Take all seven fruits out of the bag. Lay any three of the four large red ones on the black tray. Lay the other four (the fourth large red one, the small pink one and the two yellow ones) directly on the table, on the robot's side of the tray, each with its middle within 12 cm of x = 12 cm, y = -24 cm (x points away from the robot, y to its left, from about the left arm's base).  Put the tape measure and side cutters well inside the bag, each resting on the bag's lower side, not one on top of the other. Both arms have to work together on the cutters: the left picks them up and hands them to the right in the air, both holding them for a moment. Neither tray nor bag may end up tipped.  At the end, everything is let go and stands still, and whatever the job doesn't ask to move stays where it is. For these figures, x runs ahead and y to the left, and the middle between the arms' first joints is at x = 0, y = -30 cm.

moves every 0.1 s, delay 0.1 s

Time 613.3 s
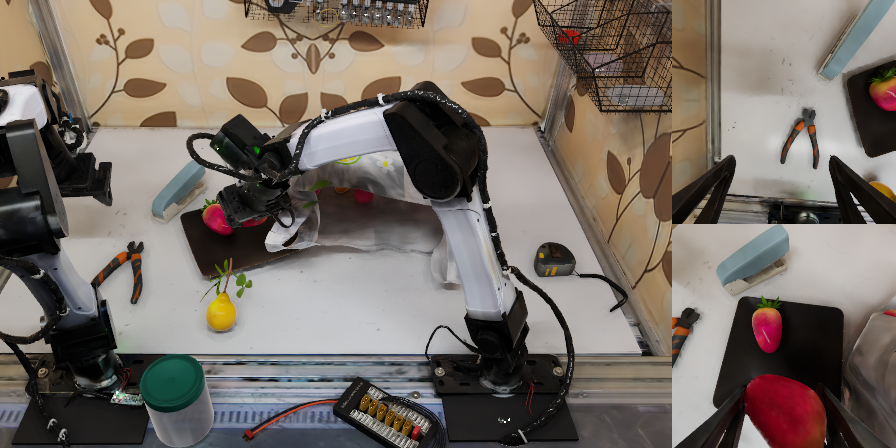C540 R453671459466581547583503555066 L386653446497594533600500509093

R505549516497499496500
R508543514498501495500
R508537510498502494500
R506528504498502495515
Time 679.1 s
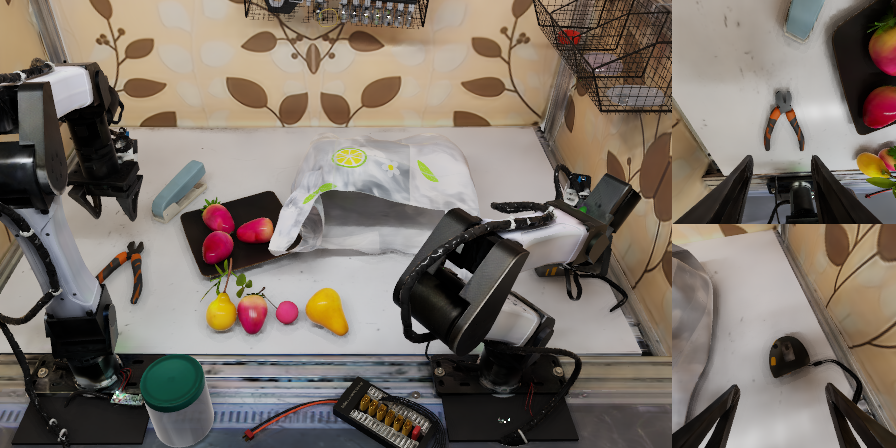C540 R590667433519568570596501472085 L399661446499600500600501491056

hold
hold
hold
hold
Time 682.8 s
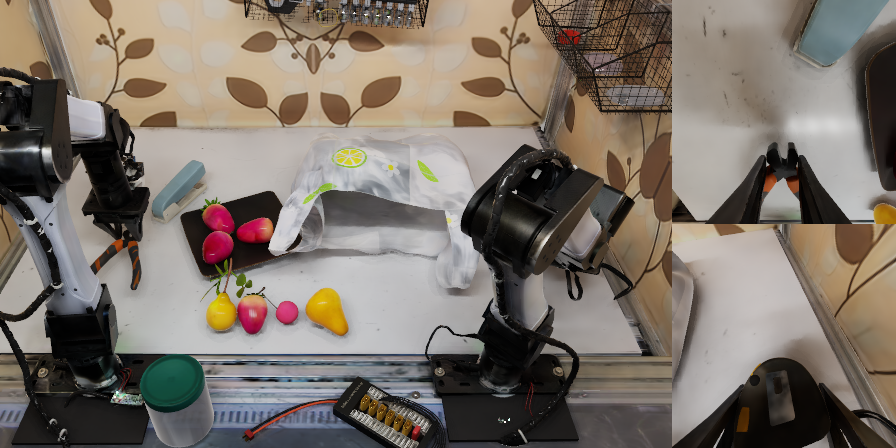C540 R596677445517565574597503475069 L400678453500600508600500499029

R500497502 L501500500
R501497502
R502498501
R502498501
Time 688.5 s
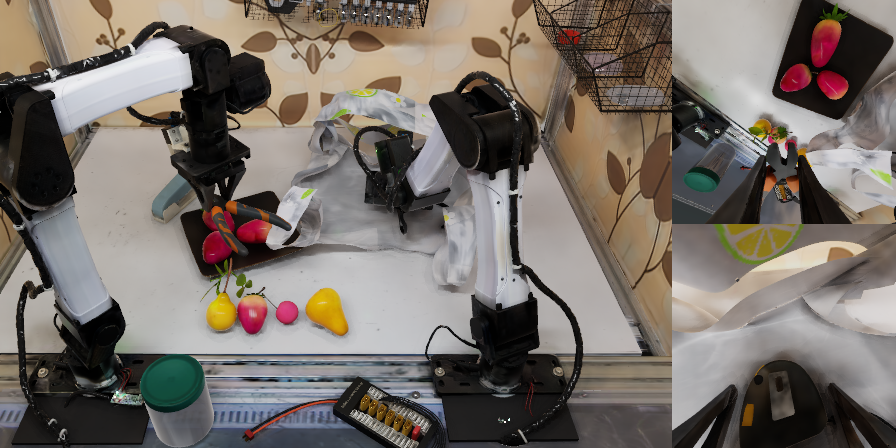C540 R529683497507556582599503489090 L448642432495600503570502571029

R508512494496503497500
R508512494496503497500
R508513493496503497500
R507512493496503497500
R507510494497503497500
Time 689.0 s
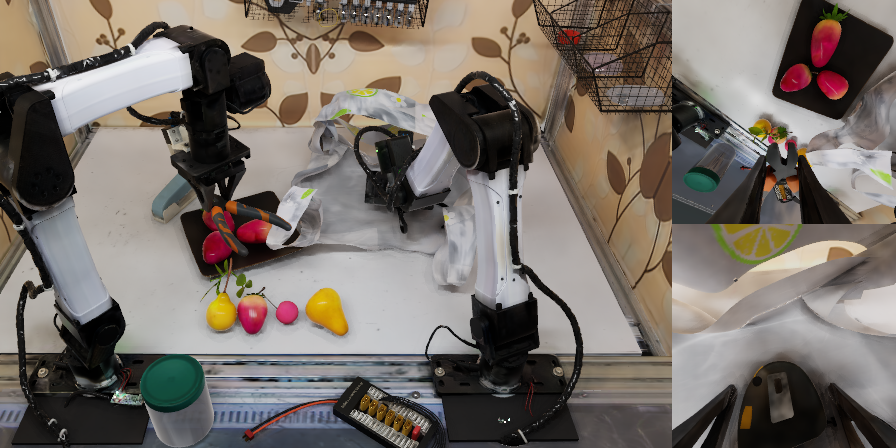C540 R530684497508557582599502489090 L448642432495600503570502571029

R506507495498502497500
R504505496
R502503497
R501503497
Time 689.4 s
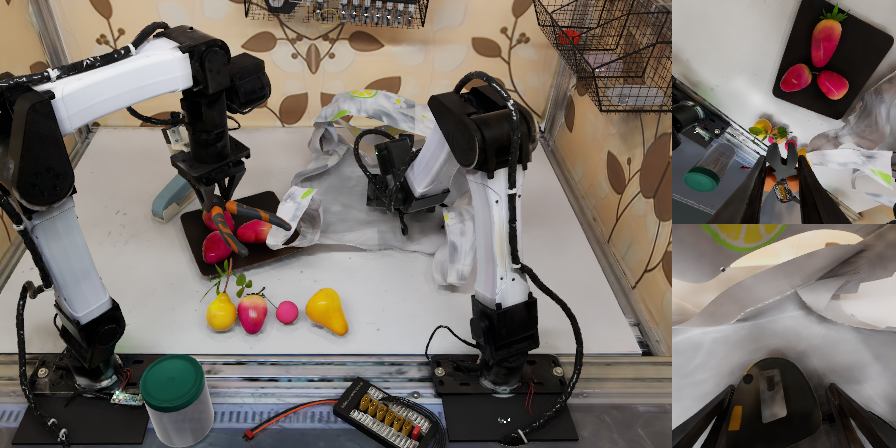C540 R531685496511558581599500487090 L448642432495600503570502571029

R500503497
R500503497
R499502498
hold
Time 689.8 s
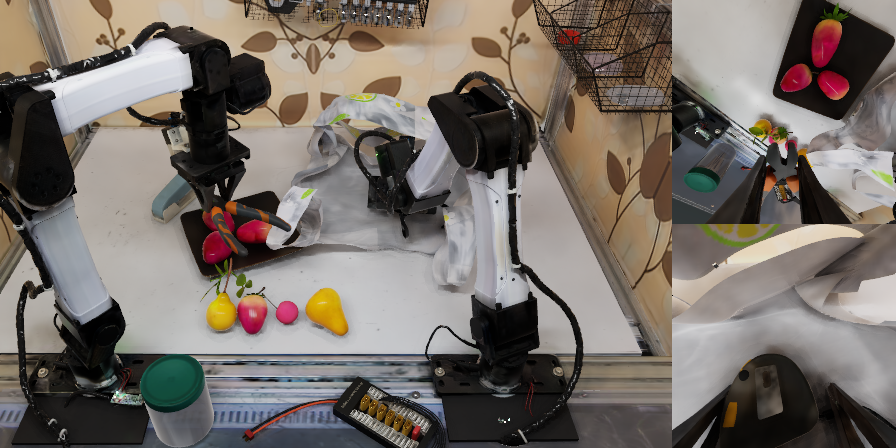C540 R531686495512559580599499486090 L448642431494600503570502571029

hold
hold
hold
hold
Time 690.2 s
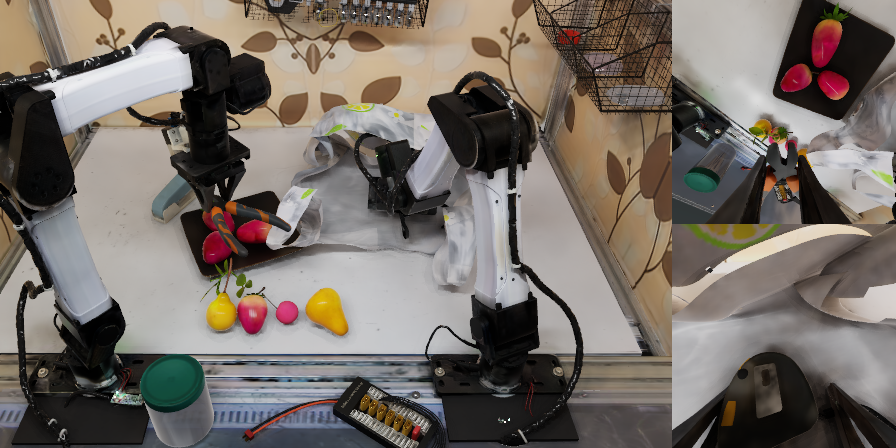C540 R531686495512559580599499486091 L448642431494600503570502571029

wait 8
R498492488503503501500
R497486475506505501500
R495482462507504500500
R493478457507501500500
R482477462507496501500
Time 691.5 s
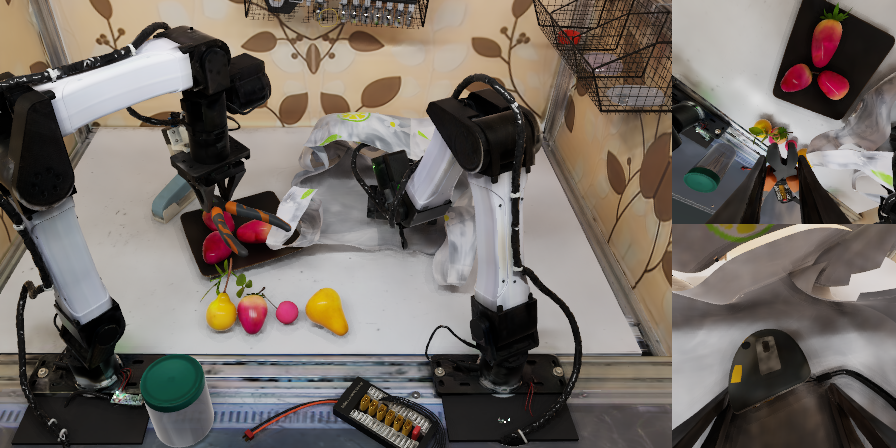C540 R530685482513556582599497486091 L448642431494600503570502571029

R472477468507492502500
R461480473506488503500
R456484474504486503500
R461486469502486502460
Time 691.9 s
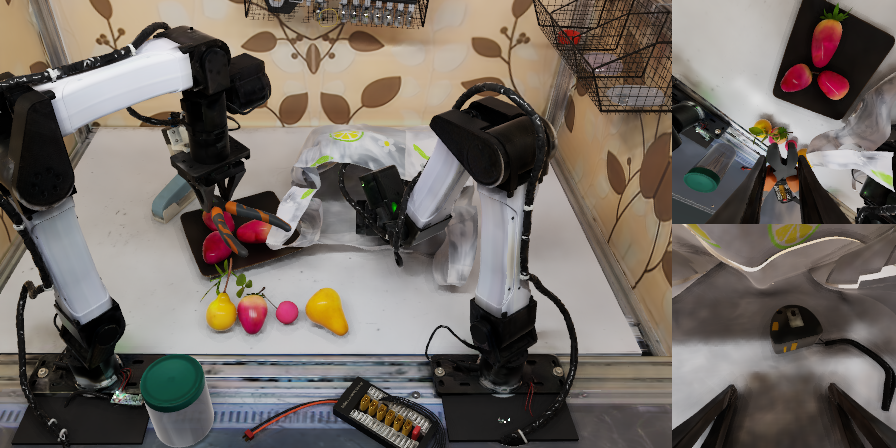C540 R520682473503554584600497498091 L448642431494600503570502571029

R467487464501487501460
R475487457501489501473
R481488454500490500493
R490494448499491499500
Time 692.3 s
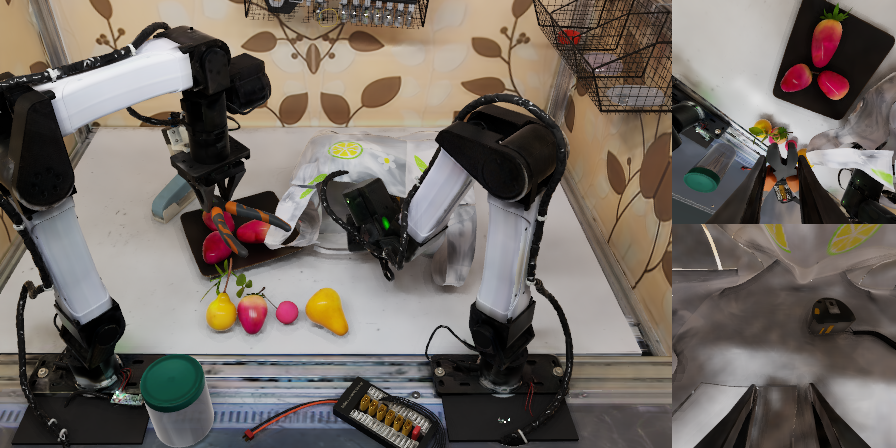C540 R509679458487553584599498516046 L448642431494600503570502571029

R496498445498492498500
R506501438496491495500
R512502434494490493500
R506481436495485494500
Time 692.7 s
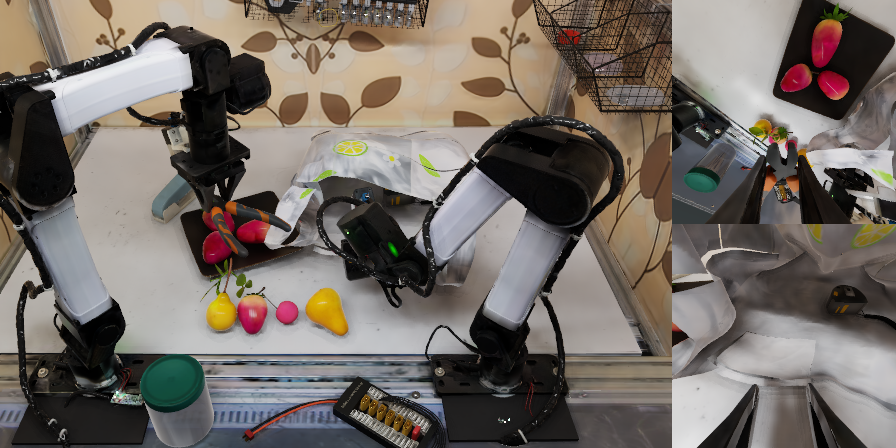C540 R507678441477555580596497529045 L448642431494600503570502571029

R498464439496481494500
R485448445497475495500
R475439450498470494500
R467436460499466495500
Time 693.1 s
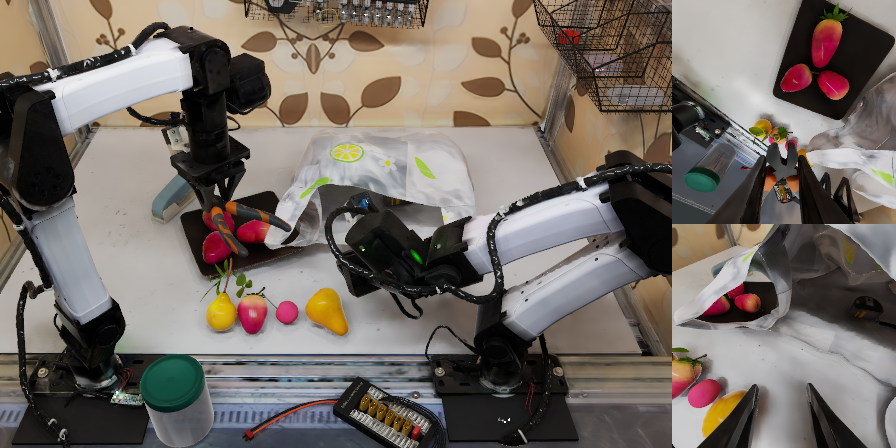C540 R499660423455553572585501552045 L448642431494600503570502571029

R461438465501461496500
R459448477502462498500
R458454484503463500500
R469469493501473499500
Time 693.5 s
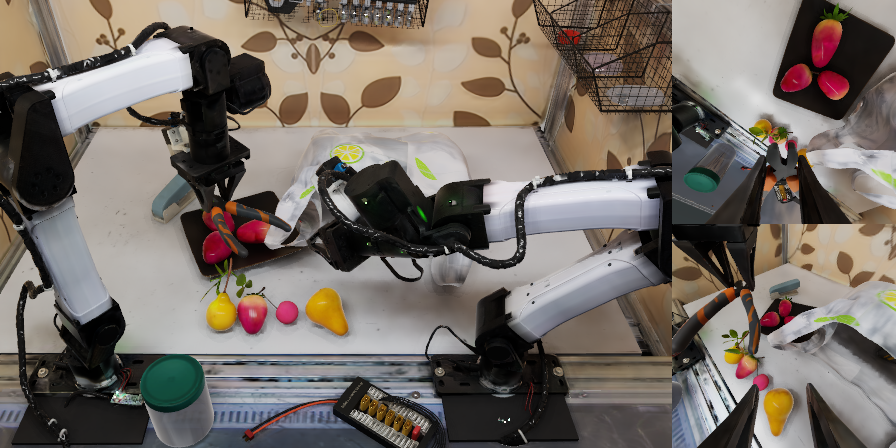C540 R487643418434552555564501576045 L448642432494600503570502571029

R478477495500480500500
R486484493500486501500
R492484492500490503500
R494484493501493503500
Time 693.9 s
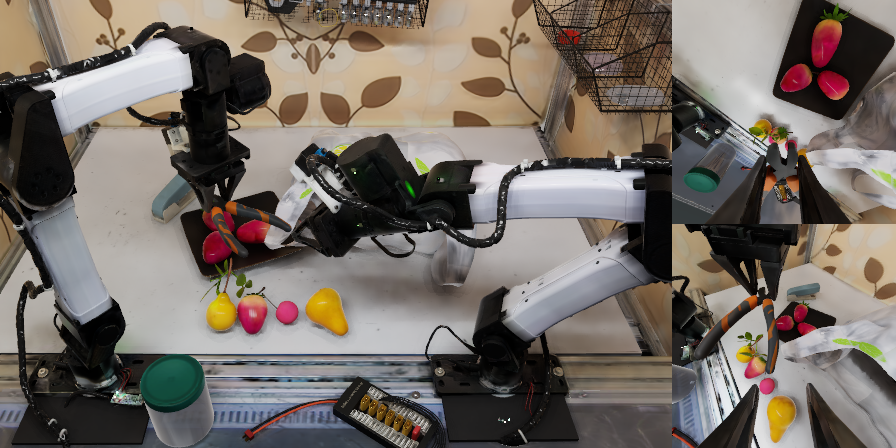C540 R483642418430555545554499584045 L448642432494600503570502571029

R495483495501495503500
R496483496501496504500
R496483496501497504500
R498487497500498503500
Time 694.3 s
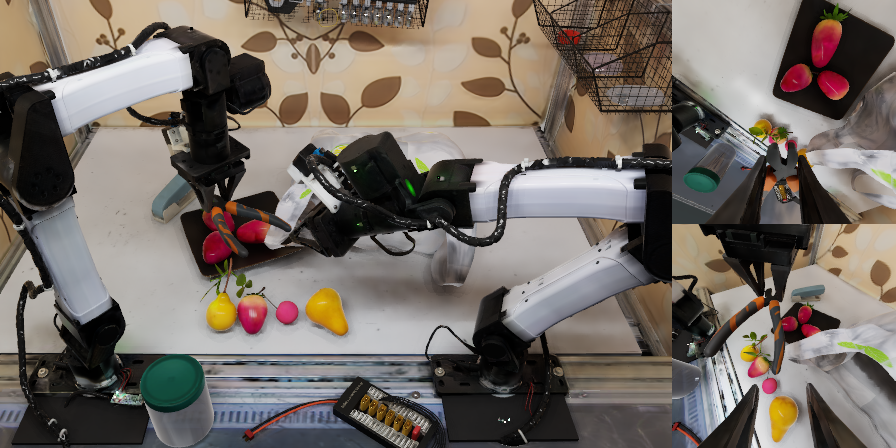C540 R482640417428554543551500586045 L448642432494600503570502571029

R499491498
R500495498
hold
hold
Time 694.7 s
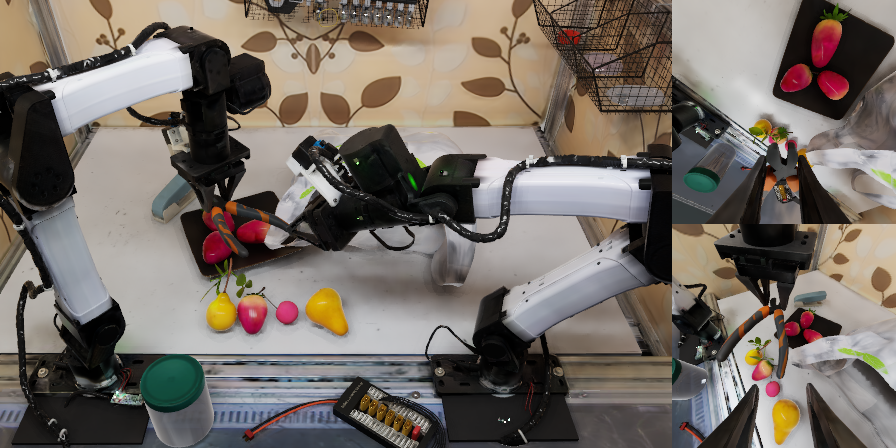C540 R481638416426553542550501586045 L448642432494600503570502571029

hold
hold
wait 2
R490506506501498501500
R480513511501495502500
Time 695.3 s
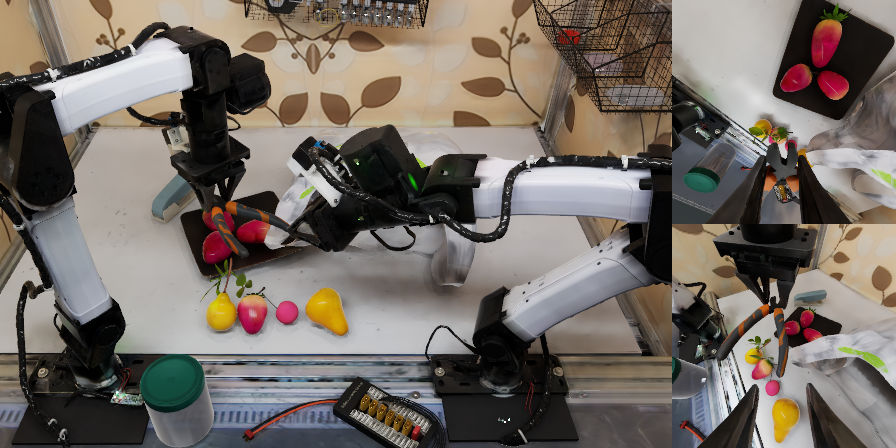C540 R481638416427553542550501587045 L448642432494600503570502571029

R474516516501495502500
R472516517501496502500
R476513512501497501500
R479510510
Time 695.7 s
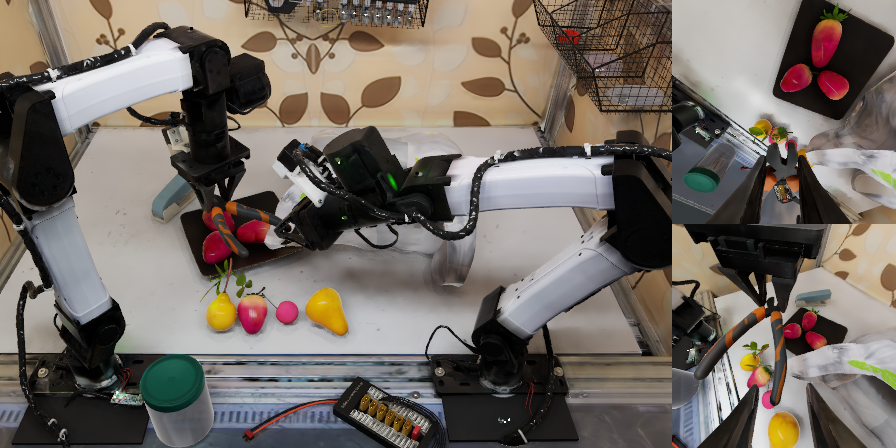C540 R474644421426555540548501588045 L448642432494600503570502571029

R485504507
R490498506501500503500
R493495504501500503460
R495495503501500503460
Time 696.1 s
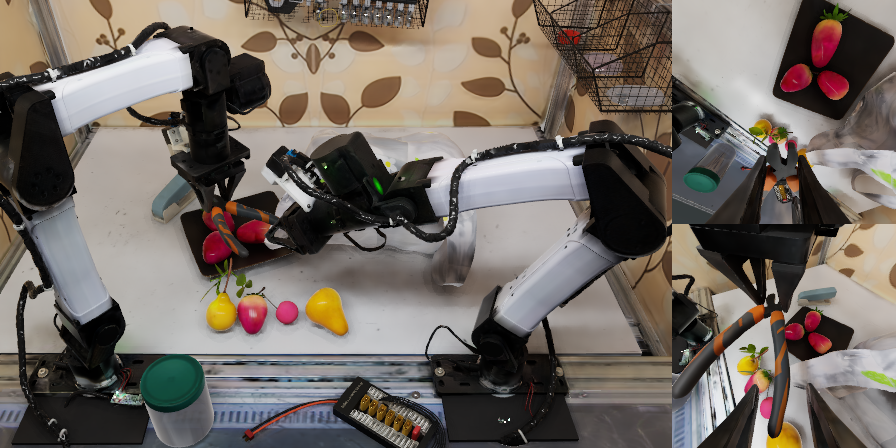C540 R472645422426555539547501588024 L448642432494600503570502571029

R496497503501500502476
R494497500501498502485 L499500499500503500490
R494497500501498502486 L499500499500503500490
R495497499501498502486 L500500499500503500490
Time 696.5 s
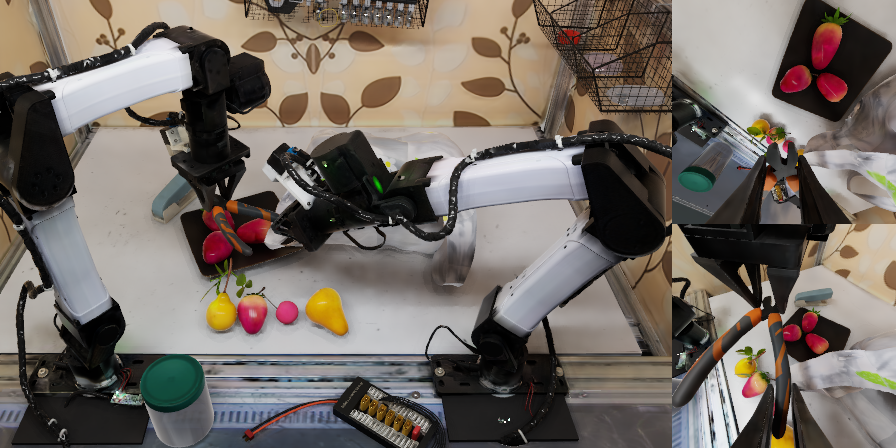C540 R472645424427554541549501587015 L448642432495600503568501574029

R496496499 L501499498499504500490
R497496499 L501499498499504500490
R497496499 L501499498499504500490
R497497499 L501499498499503500490
R497496498 L502499498499503500490
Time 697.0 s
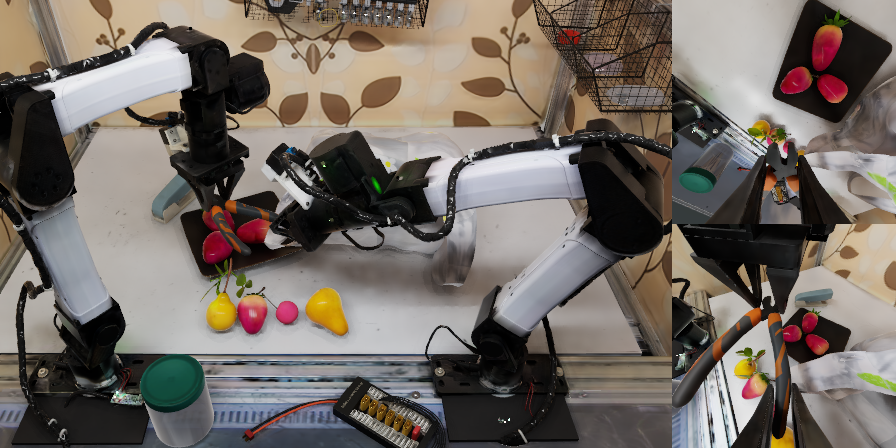C540 R472646424427554541549501587015 L447642432494600504568501573029

R498497498 L502499498
R498497499 L502499498
R498497499 L502499498
R498497499 L502499498
R498497498 L502499498
R498497499 L502500498
R498498499 L501501498
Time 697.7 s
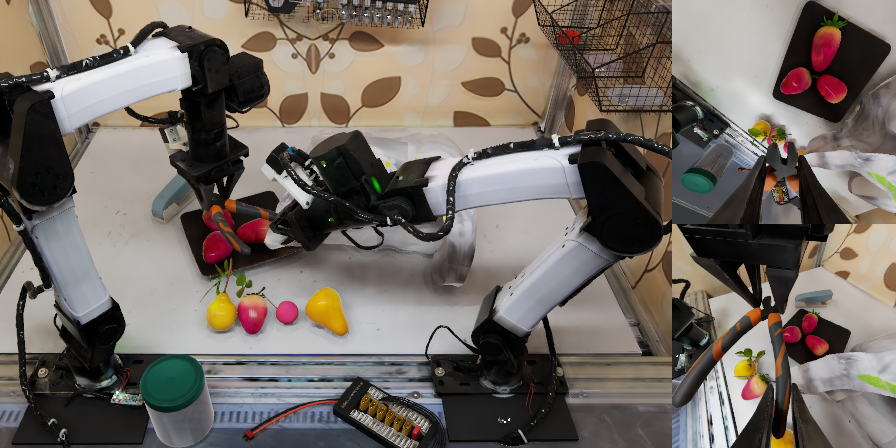C540 R472645424426554541549500587015 L447642432494600504568501573029

R499498499 L502501498
R499498499 L502501498
R499498499 L501501498
R499498499 L501501498
L502501499
L501501499
R499498499 L501501499
L501501499
L501501499
L501501499
L501501499
L501501499
L501501499
L501501499500501499527
L501501499500501500527
L501501500500499499523
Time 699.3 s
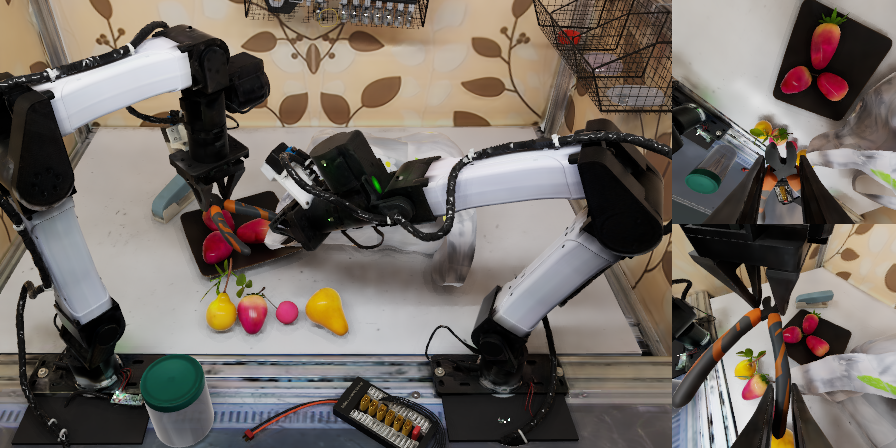C540 R470645422424553537544500590015 L449642429495600501578504563054

R504500506500505500490 L495501510503487500500
R505501508500507500490 L495501513505483500500
R505501508499507499490 L496501513505483500500
R504501507499506500490 L494486510504487501500
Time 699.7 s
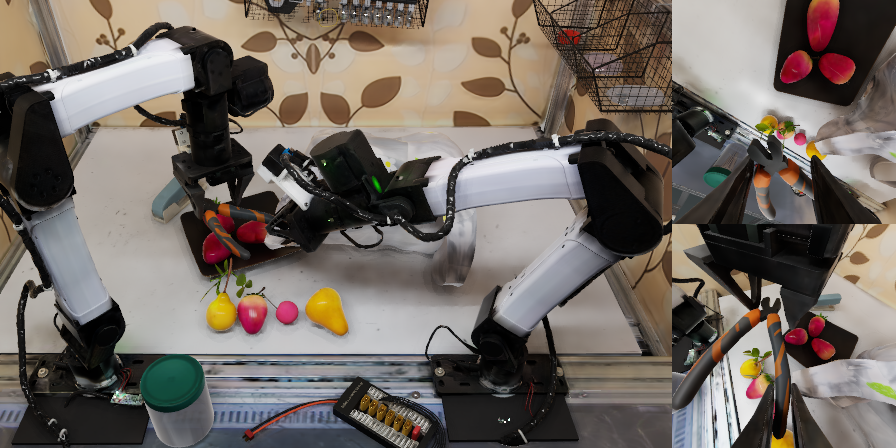C540 R470645422424553537544500590015 L449642429496600500579504561055

R504501505499505500490 L491472507503492503500
R503501503499504499490 L473472515505506503500
R503503502499502498490 L452481521506517505500
R503503501 L430494526507524507500
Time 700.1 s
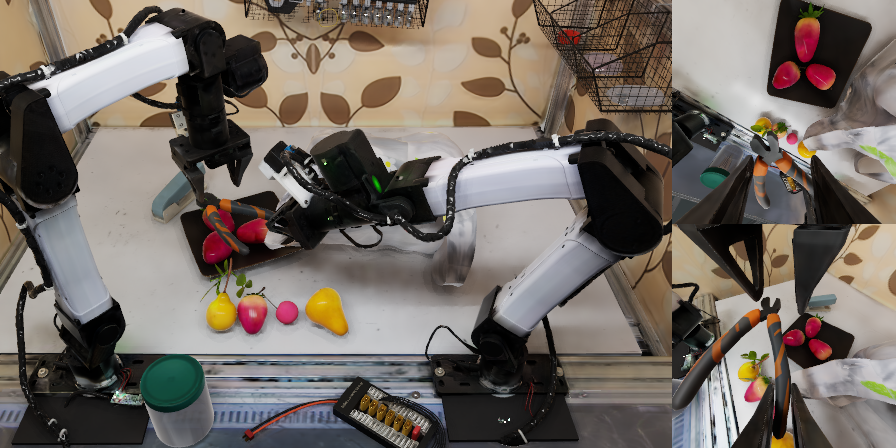C540 R470644423424552539547501588015 L445636436498600505582499558055

R503503500 L423497527508529507500
R521509494498505494490 L428498526509529505500
R540514488496508491490 L435498527509528504500
R560510483496514490490 L449500522508522503500
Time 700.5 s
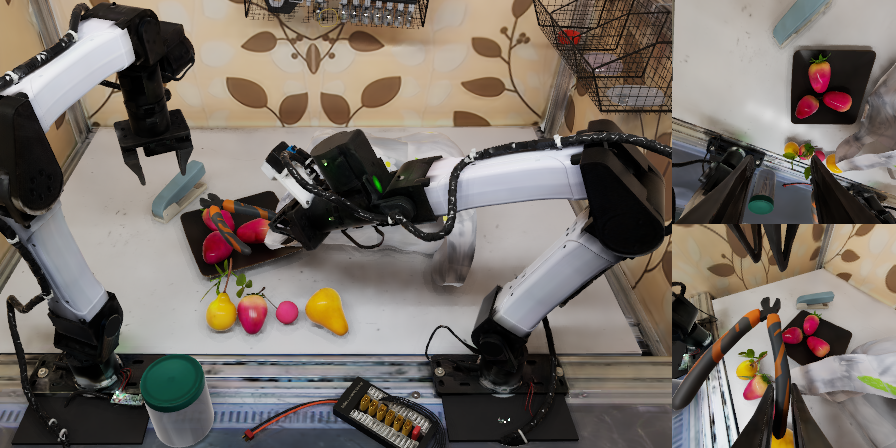C540 R474643422426554541549501587015 L420636444496599511593500536055

R573511481495519489490 L461499517506516502500
R582513481495528489490 L476497510505508501500
R587515483494535488490 L485495505503501501500
R579524488491538486490 L493495502503498501500
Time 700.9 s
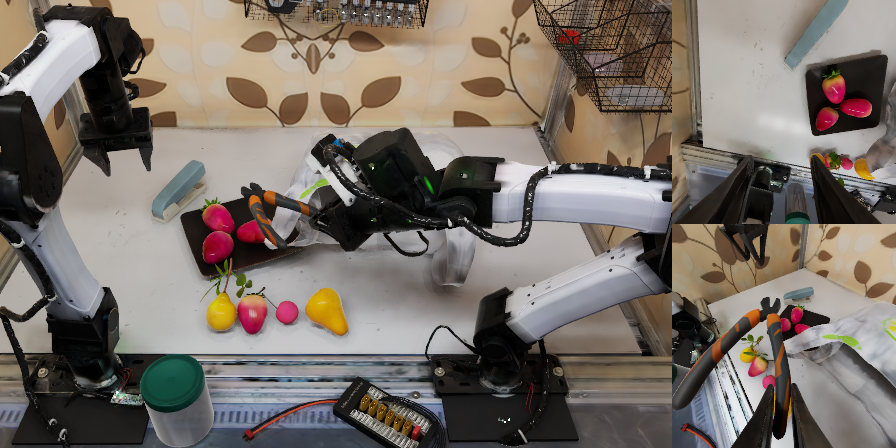C540 R493636413433553552563504577015 L409637448496599514597501522055

R571528496489539485490 L497495501503496500500
R557530505488540485490 L498495501503494500500
R548535509487539485490 L498495501503493500500
R540542515488538486490 L498495501503493500500
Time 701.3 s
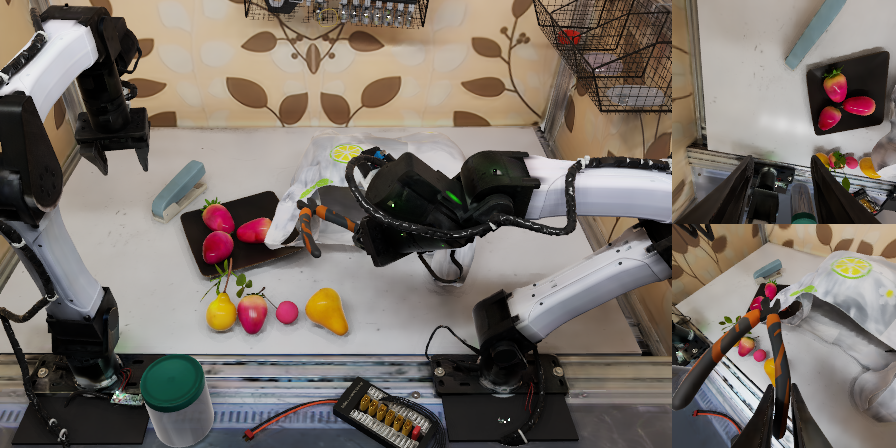C540 R506642410456567559585509552015 L409637448496599514598502520055

R535545518489536488490 L498495501503493500500
R522546536500534494490 L498495501503493500500
R511550549510531497490 L498496501502494500500
R505553556518525497490 L498496500502495500500
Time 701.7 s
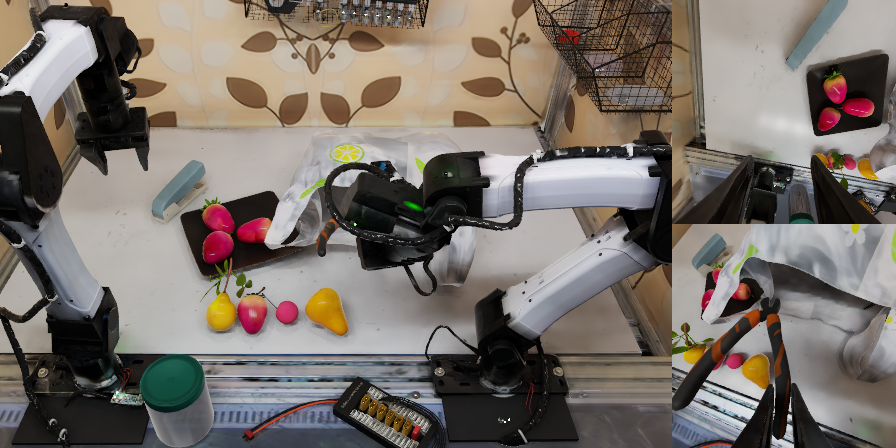C540 R510655417480574564597509520015 L409637448495599515597501523055

R500547559522520497490 L499497501501497500500
R498535560524515497490 L499498501
R497526560525511497490 L499498501
R501521558523505494490
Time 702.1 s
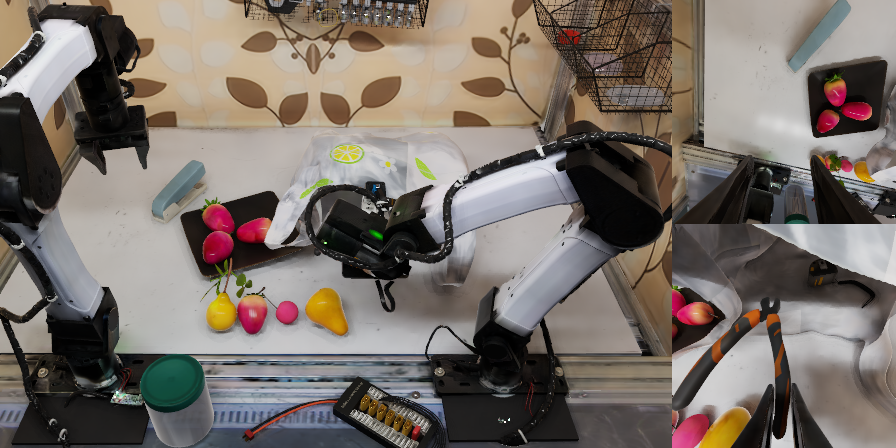C540 R507670434492564577600508504015 L408636448495599515596501526055

R506519557520500492490
R514512556514494491490
R518506555509490492490
R512501554506486494490
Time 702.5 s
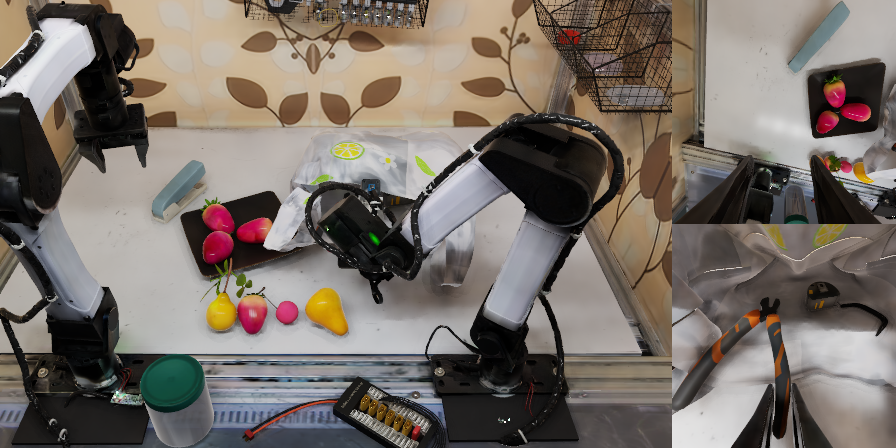C540 R511674455495552585600505503015 L408636448495599516596501527055

R502502553504483495490
R494511549502480494490
R489513549501479495490
R487511547501481496490
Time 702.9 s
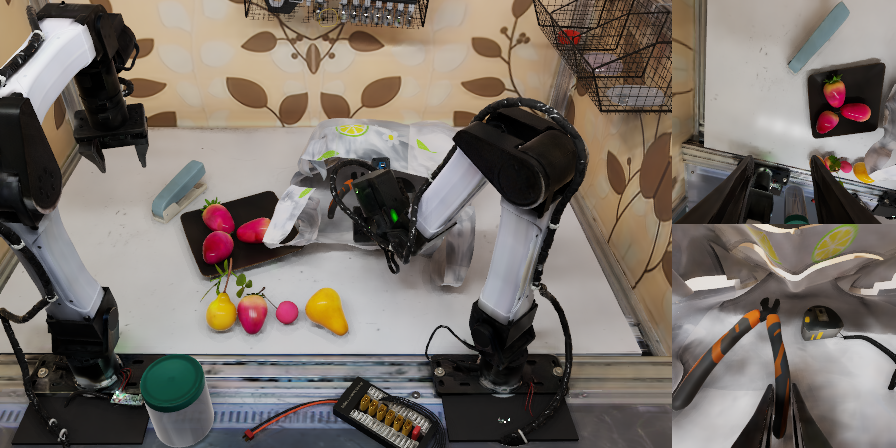C540 R514677470489552584599502512015 L408636448495599516596501527055

R488510544502483498490
R490512535501487498490
R493516528501490498490
R495521518499493498490
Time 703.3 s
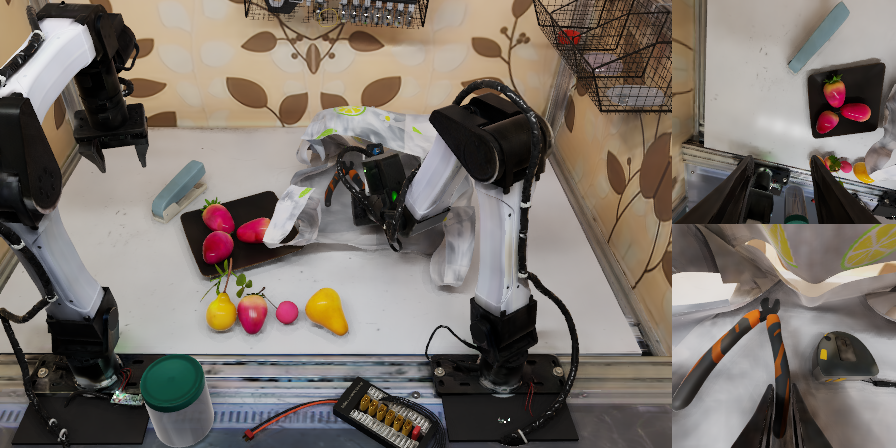C540 R511680483481552583598502522015 L408636448495599516596501526055

R497523513499495498490
R499518507499497498517
R500511503500498498517
R501505501500498499515
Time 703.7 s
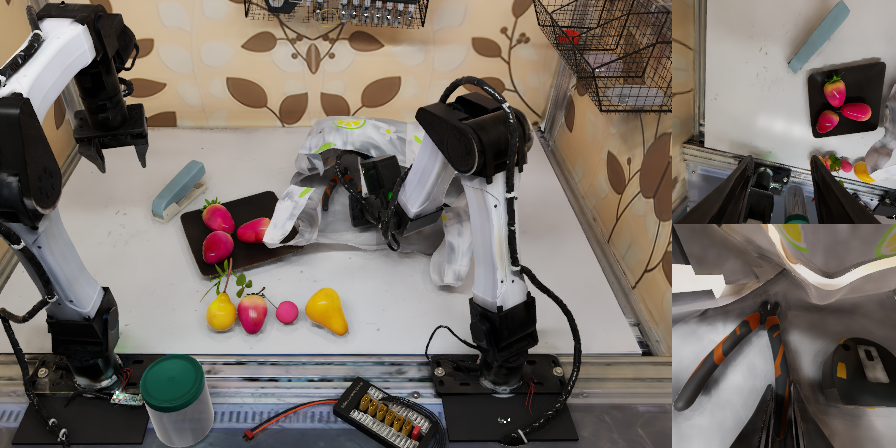C540 R509683488478551583597502524030 L408636448495599516597501526055

R504513496497498497500
R507520491495498495500
R507522490494498495500
R507522490494498495500
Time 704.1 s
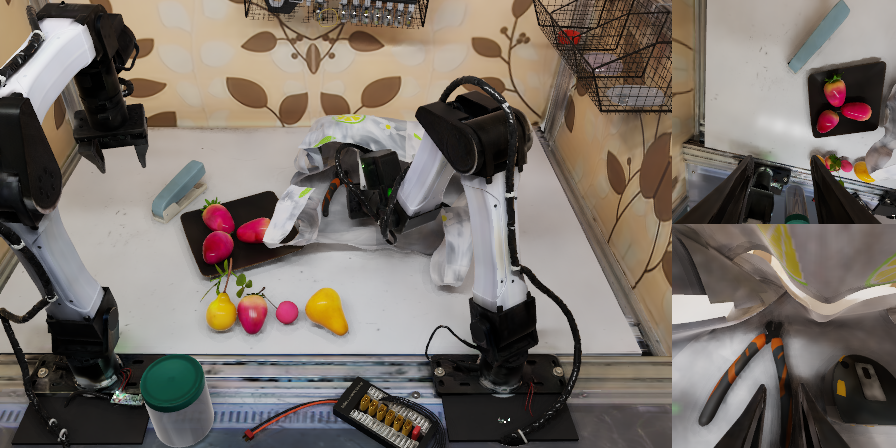C540 R509680489477548585597503524030 L408636448495599516597501526055

R507521490494498496500
R505518491495499496500
R503511494496499498500
R501506497
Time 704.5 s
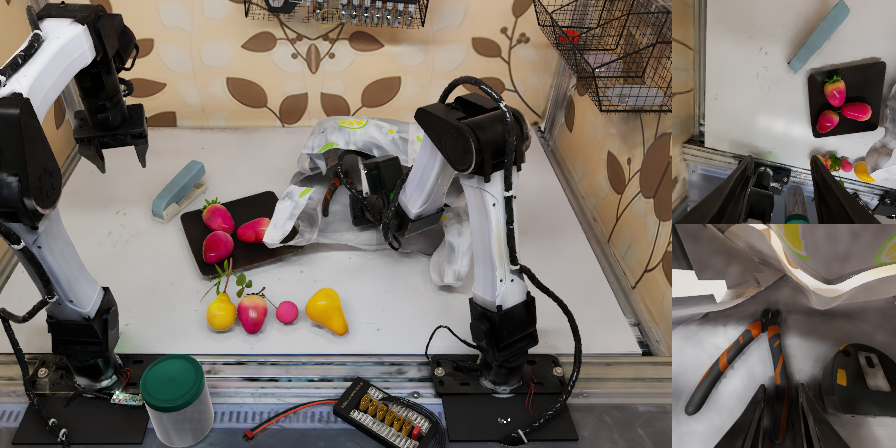C540 R510685488478552583597501526030 L408636448495599516597501526055

R500503498
R501502498
R501501499
hold
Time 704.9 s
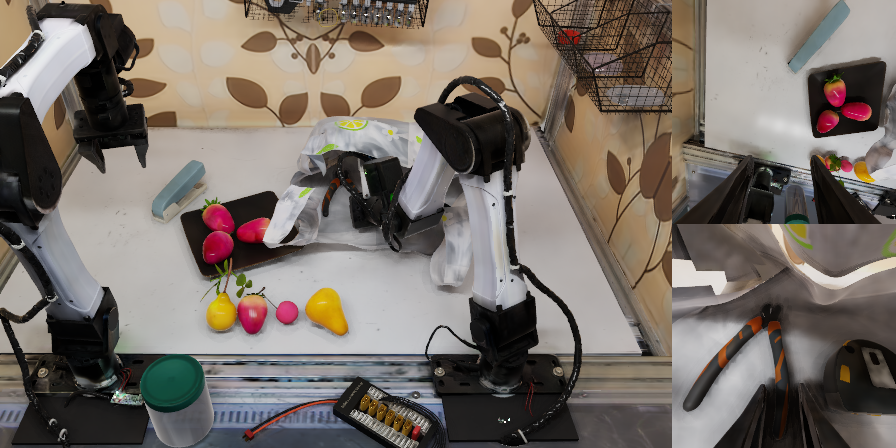C540 R510686487478553582596500526030 L408636448495599516597501526055

hold
hold
hold
R507495488498502499500
R513491475496504497500
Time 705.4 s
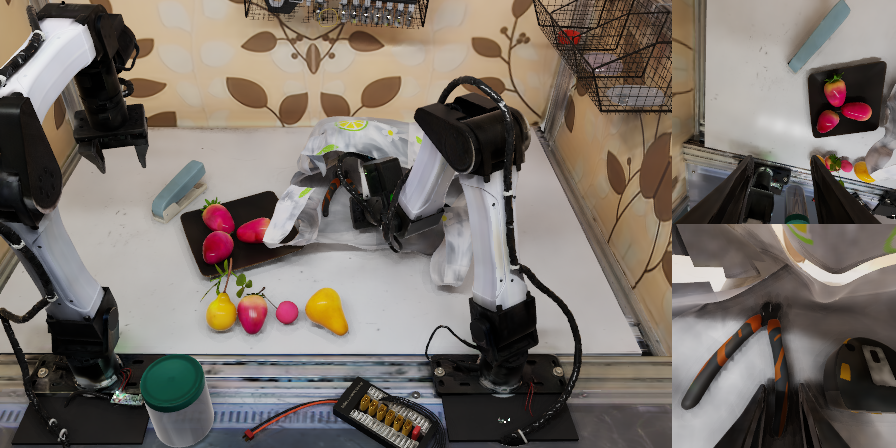C540 R510686487478554581596500526030 L408636448495599516597501526055

R512486462497507498500
R508481458499510499500
R498482455502510500500
R495486454502510500500
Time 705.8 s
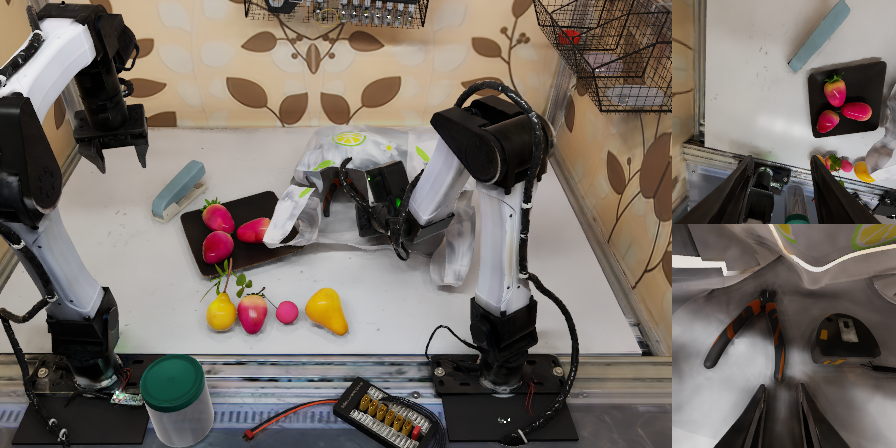C540 R512682471482557580597498523030 L408636448495599516597501526055

R499491452502511499500
R503493452501511499500
R508495443500509497500
R513496435499508496500
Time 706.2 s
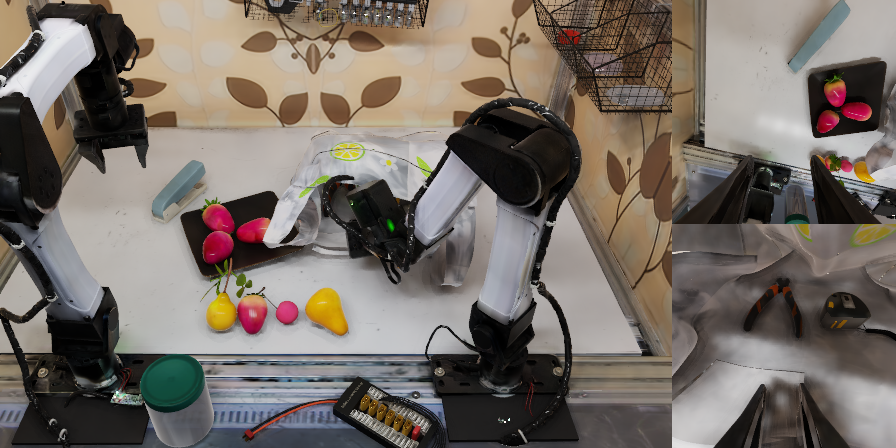C540 R509680456485557581598497521030 L408636448495599516597501526055

R518490430499505495500
R523485431499503494500
R523477443500502496500
R521474454500502497500
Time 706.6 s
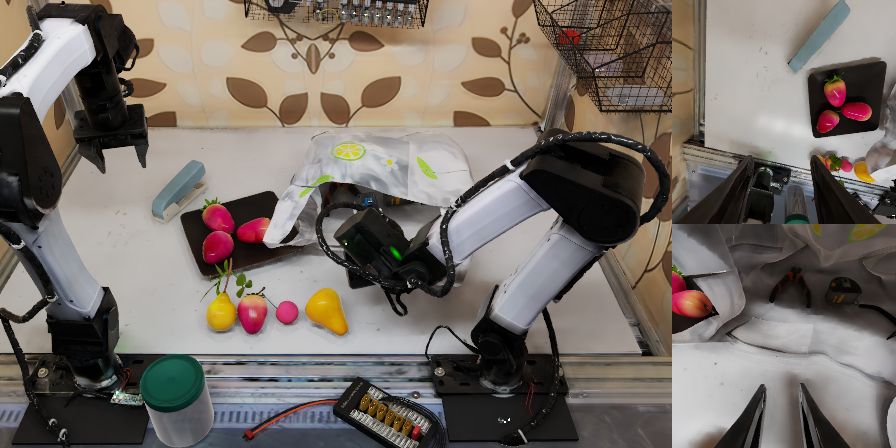C540 R508674433478558579596499528030 L408636448495599516597501526055

R515481469500502498500
R505482480500500499500
R503487492
R503489498503503500500
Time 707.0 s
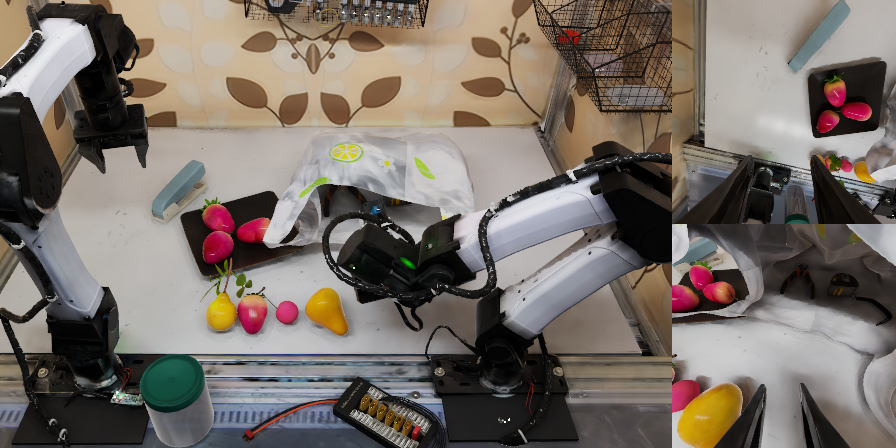C540 R509670424476560576595499531030 L408636448495599516597501526055

R503490501503503500500
R501489502504503501500
R500488503504503501500
R500488503504503502500
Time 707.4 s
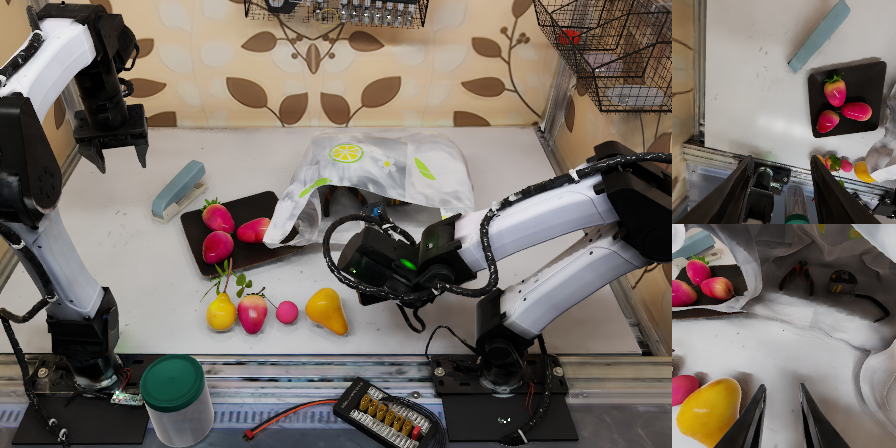C540 R510670423477561576595499530030 L408636448495599516597501526055

R499489503504502501500
R500493502503501501500
R501496501
hold
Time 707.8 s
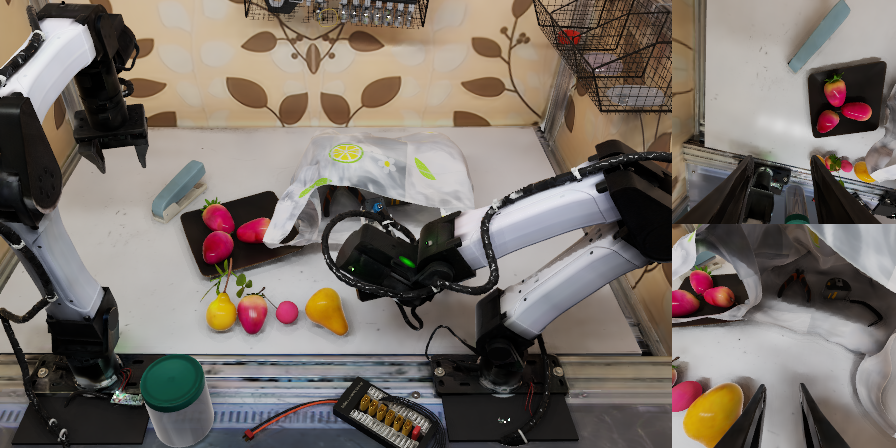C540 R510668424477558578596499529030 L408636448495599516597501526055

hold
hold
hold
hold
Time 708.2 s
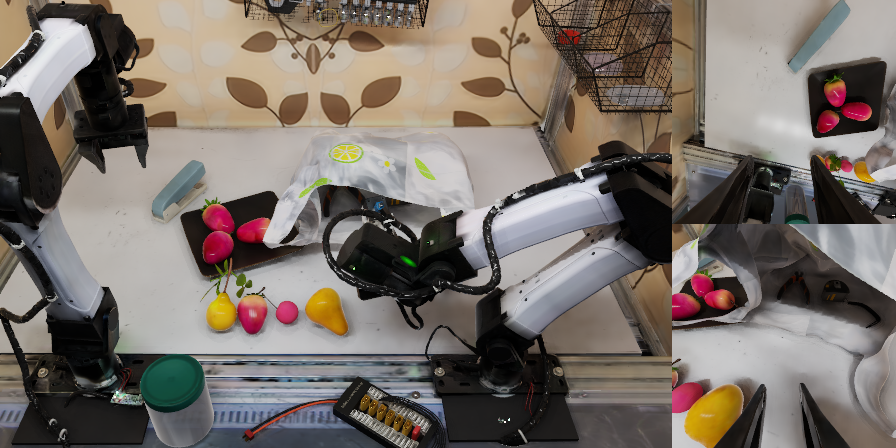C540 R510667424477557579596499528030 L408636448495599516597501526055

hold
hold
hold
hold
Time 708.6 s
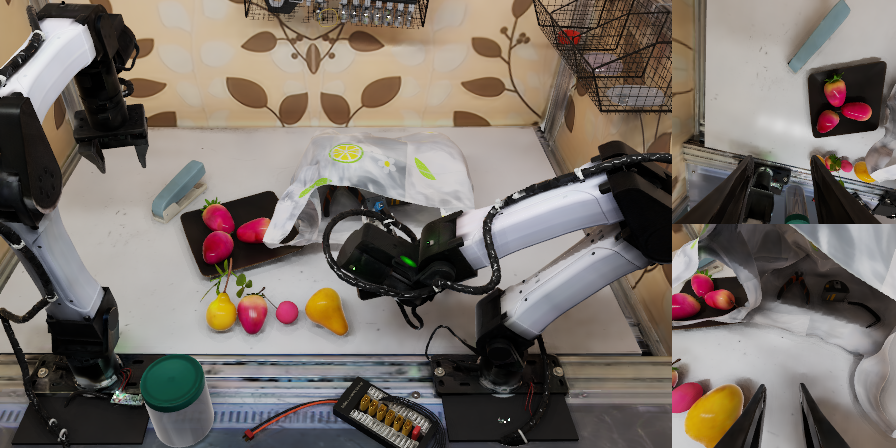C540 R510667424477557579596499528030 L408636448495599516597501526055

hold
hold
hold
hold
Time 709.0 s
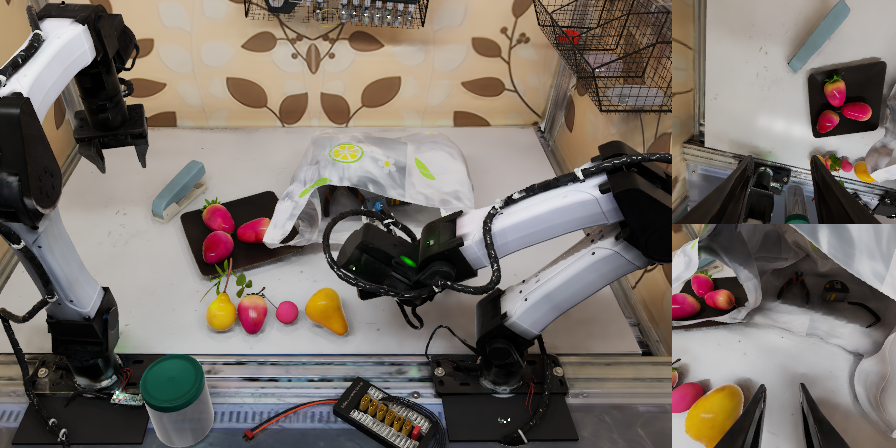C540 R510667424477557579596499528030 L408636448495599516597501526055

hold
hold
hold
hold
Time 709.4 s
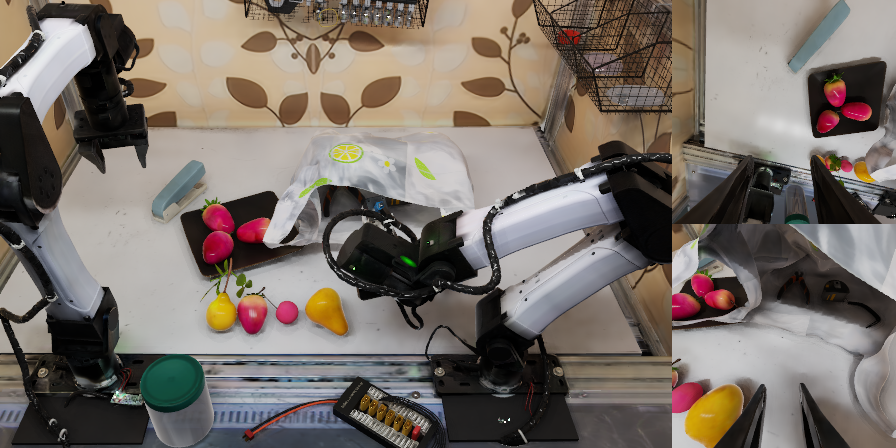C540 R510667424477557579596499528030 L408636448495599516597501526055

done
